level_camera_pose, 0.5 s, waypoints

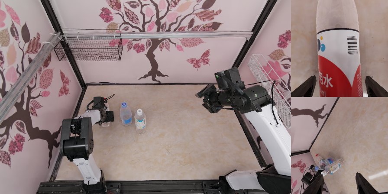R 248 525 436, -26 76 60, 59 62 -52, 56. L -274 839 538, -8 89 45, 99 0 16, 81. Camera 874, -1 76 65, 100 1 0
R562631359474576560559562448056 L432710384492589545599500516081

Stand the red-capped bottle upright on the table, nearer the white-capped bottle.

L431709390496597523599500516082
